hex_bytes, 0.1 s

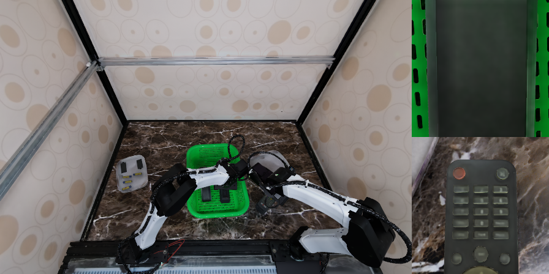R 317 770 353, 43 82 37, 66 -1 -75, 72. L 98 856 420, 1 94 35, 100 -1 1, 61. Camera 881, 1 76 65, 100 -1 0

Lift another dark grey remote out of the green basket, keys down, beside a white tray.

7F88007D68008008003AB8028077FE80080080059C
